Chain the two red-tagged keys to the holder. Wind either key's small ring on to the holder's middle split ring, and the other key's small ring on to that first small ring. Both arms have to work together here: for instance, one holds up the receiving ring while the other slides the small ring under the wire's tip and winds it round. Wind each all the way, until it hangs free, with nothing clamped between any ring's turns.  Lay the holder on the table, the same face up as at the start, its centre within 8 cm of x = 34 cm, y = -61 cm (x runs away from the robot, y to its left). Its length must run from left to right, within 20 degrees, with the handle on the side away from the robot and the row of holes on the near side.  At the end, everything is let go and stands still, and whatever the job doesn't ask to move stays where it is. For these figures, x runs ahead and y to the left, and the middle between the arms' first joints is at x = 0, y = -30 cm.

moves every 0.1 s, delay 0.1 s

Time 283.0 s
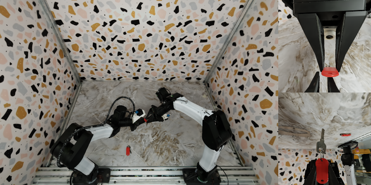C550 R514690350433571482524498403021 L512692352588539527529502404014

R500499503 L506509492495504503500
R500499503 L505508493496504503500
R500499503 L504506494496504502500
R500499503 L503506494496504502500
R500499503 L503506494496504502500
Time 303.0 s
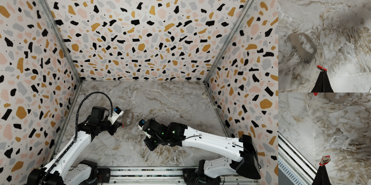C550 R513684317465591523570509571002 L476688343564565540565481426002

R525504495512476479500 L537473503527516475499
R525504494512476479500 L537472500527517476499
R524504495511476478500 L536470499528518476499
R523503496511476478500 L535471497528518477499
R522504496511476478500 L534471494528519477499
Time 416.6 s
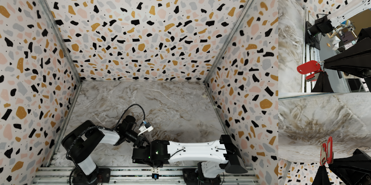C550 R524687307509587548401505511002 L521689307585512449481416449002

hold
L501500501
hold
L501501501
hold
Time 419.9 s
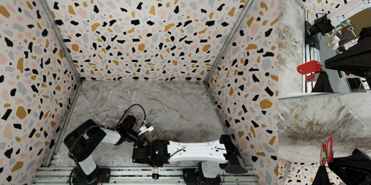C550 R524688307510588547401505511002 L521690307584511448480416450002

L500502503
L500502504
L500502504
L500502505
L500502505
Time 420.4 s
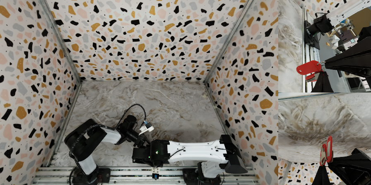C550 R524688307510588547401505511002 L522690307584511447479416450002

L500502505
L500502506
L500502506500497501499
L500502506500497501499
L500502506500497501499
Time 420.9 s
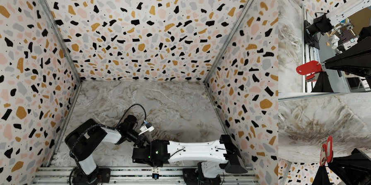C550 R524688307510588547401505511002 L522690307584510446478416450002

L500502505500497501499
L500502505500497501499
L500502505500497501499
L500502505500497501499
L500502505500497501499
L500502505500497501499
L500502505500497501499
L500502505500497501499
L500502506500497501499
L500502506500497501499
L500503507500497501499
L500503507500497501499
L500503507500497501499
L500503508501497501499
L500504508501497501499
L500504508501497502499
L500504508500496502499
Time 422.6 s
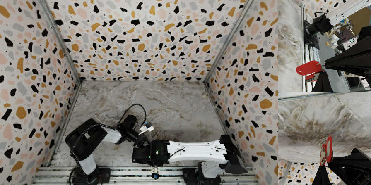C550 R524688308510588547401505511002 L521690307583510446477416450001

L500505508500496502499
L500505508500496502500
L500504508500496502499
L500504508500496502499
L500503507500496502499
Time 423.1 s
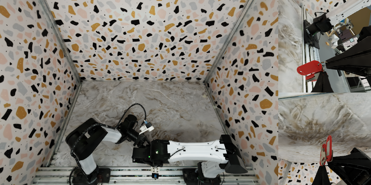C550 R524688308509588547401505511002 L521690308583510445478416451001

L500503507500496502499
L500503507501496502499
L500503507501496502499
L500503507500496502500
L500503507500496502499
L500503507500496502499
L500503507500496502499
L500503507500496502500
L500503505500496502500
L499502503500496502500
L498501501500496502500
L498501499500496502500
L497500498500496502500
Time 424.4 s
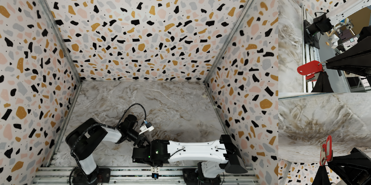C550 R524688308509588547401505511002 L521690308583510445478416450001

L496500496500496502500
L496501495501496501500
L496501494501497501500
R502500500 L496502494
R503500500 L495502494
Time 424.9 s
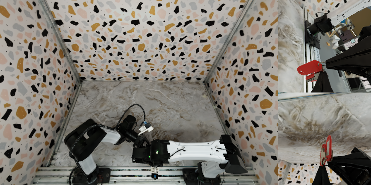C550 R524688307509588547401504511002 L521691307584511447479416449001

R502499500496502501500 L494502493494497502500
R502499500491505504500 L493501492488496503500
R502498501488508506500 L493499492484495503500
R503496502485509508500 L495497494482495503500
R503493502485509509500 L495494494482495503500
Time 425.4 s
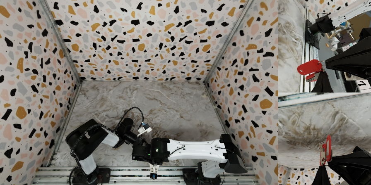C550 R523689307507592540401501515002 L520692306587509451484411456001

R502490500485508510500 L494491493483495504500
R502490499485507510500 L493490491483495505500
R503492499485507510500 L493492490483495506500
R503492498485507510500 L492492490483494507500
R503492498485507511500 L492492491484493508500
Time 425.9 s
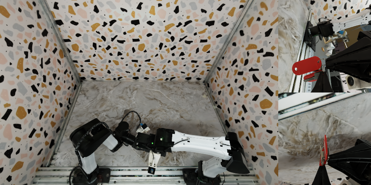C550 R522688308498597524404492527002 L519691306590505458493404473001

R504494497485506511500 L492492490484493509500
R506497496484506510500 L492494490484493510500
R508501494487503506500 L493498490487496509500
R510503493491501501500 L494503490490499507500
R511504493494500498500 L494505490492501505500
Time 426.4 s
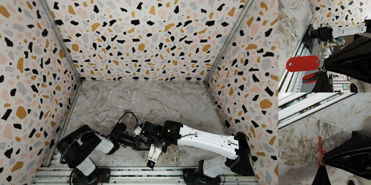C550 R520685309484598511409481536002 L518687306594508467504401486001

R511504493495500497500 L494505491494501503500
R512505494495500497500 L494503491495502502500
R513505495495500496500 L494502490496502501500
R513504495496500496500 L495500491498502500500
R511502497498501497500 L497498493
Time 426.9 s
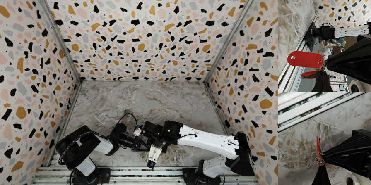C550 R520686307483598507408482536002 L517689305594510467508401492001

R509500499 L498496495
R506500502 L499497497
R503500503 L499498498
R501501503 L499498498
R500501503 L499499498
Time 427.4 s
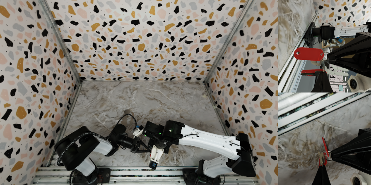C550 R522686307485599506408484536002 L517688304594509467507401491001

R500501503 L499500498
R500501502 L500500498
hold
hold
hold
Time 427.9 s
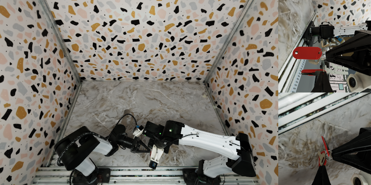C550 R523686307485599507408484536002 L516688304594509466506401491001

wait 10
L501501501
L503501502
L504500502
L506499503
L506497505
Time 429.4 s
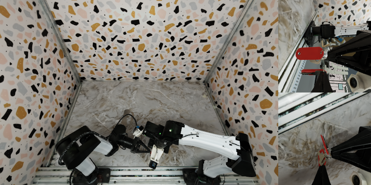C550 R523686307485599507408484537002 L517689304593509465507401492001

L506496507
L506494509
L506494509
L505495509
L504496508
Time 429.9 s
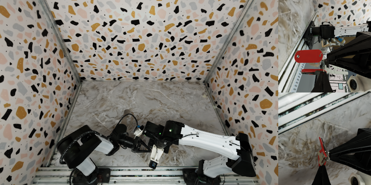C550 R523686307485599507408484537002 L518689305593509465506401491001

L503496508
L503496508
L503497507
L503497507
L503498505
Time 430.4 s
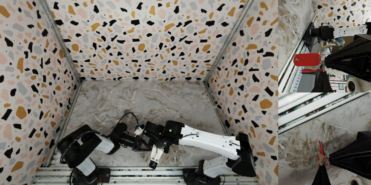C550 R523686307485599507408484537002 L518688306593509465506401491001

L504499504
L504499504
L504498504
L503497504
L503497504
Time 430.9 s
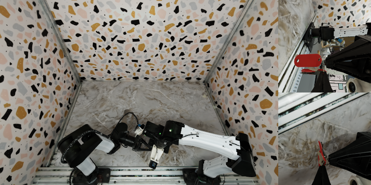C550 R523686307485599507408484537002 L519688306593509465506401491002

L503497504
L503497504
L503497503
L502499502
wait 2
R498499501
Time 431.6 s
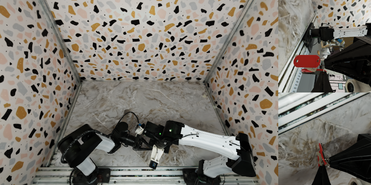C550 R523686307486599507408485537002 L519688307593509465506401491002

R498499501
R498499501
R498499501
R498499500
R498499500
R498499500
R498499501
R498499501
R498499501
R498499500
R498499500
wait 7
L499500500
L499500501
L498500501
L498500501
L498500501
L497500501
L497500502
L498500502
L499500502
L500500502
L500500502
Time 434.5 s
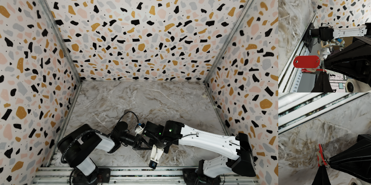C550 R523686307485599507408484537002 L519687307593508465505401491002

L500500502
L500501502
hold
hold
hold
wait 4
